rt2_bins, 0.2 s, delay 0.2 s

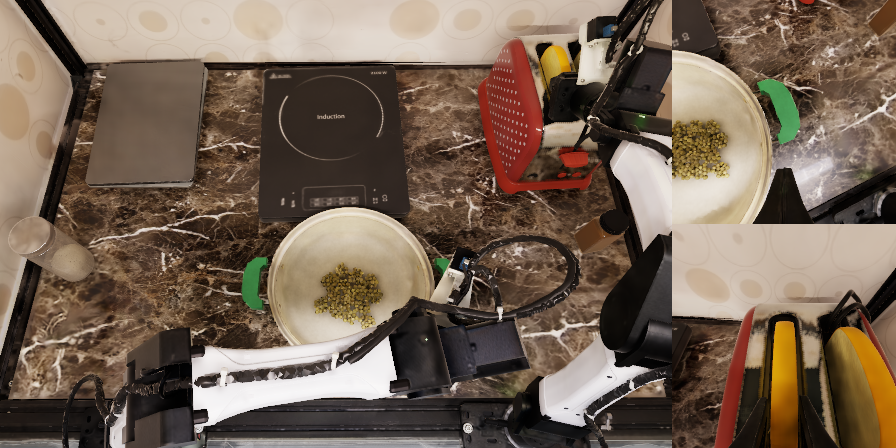R 530 -389 213, 84 3 -55, 4 -100 0, 24. L 154 -164 153, 50 -28 -82, -40 -91 7, 0. Camera -6 -8 847, 40 0 -92, 0 -100 -1

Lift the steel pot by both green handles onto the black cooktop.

0 122 127 134 128 128 128 140 132 137 130 121 132 130 145
